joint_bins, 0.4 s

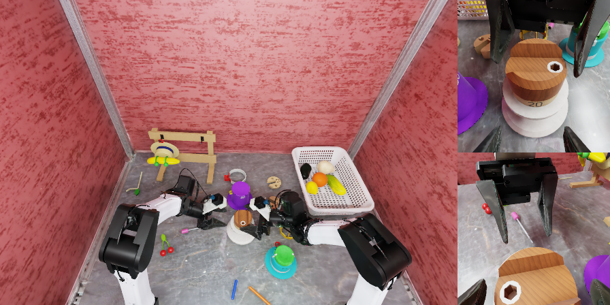R joints 27 105 44 35 -47 -20, 322 -1 107, 20 93 -31, 98 -21 0, 87. L joints -12 106 60 -23 59 64, 325 86 98, 0 -88 -48, -100 -1 1, 52. Camera -97 72 888, 69 0 -72, 1 -100 2

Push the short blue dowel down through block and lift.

105 101 125 88 106 107 248 115 96 114 124 94 78 79
